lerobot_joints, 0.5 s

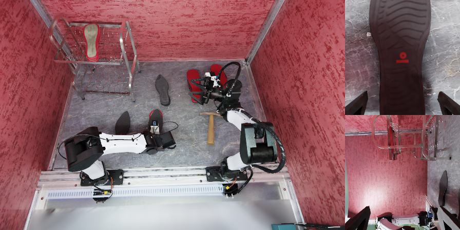R joints 2 86 41 46 -69 92, 349 -140 255, 34 94 -1, -2 0 -100, 94. L joints -70 96 50 -35 -24 -64, 169 46 28, 43 -1 -90, -5 -100 -2, 95. Camera -148 -24 955, 46 -2 -89, -4 -100 1
{"right_j1.pos": 1.5, "right_j2.pos": 86.1, "right_j3.pos": 41.1, "right_j4.pos": 45.7, "right_j5.pos": -68.8, "right_j6.pos": 92.3, "right_grip.pos": 99, "left_j1.pos": -70.3, "left_j2.pos": 95.5, "left_j3.pos": 50.5, "left_j4.pos": -34.6, "left_j5.pos": -23.5, "left_j6.pos": -64.2, "left_grip.pos": 100}

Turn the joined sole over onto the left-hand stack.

{"right_j1.pos": 1.5, "right_j2.pos": 86.1, "right_j3.pos": 41.2, "right_j4.pos": 45.7, "right_j5.pos": -68.8, "right_j6.pos": 92.3, "right_grip.pos": 100, "left_j1.pos": -70.3, "left_j2.pos": 95.5, "left_j3.pos": 50.3, "left_j4.pos": -34.7, "left_j5.pos": -23.5, "left_j6.pos": -64.2, "left_grip.pos": 36}
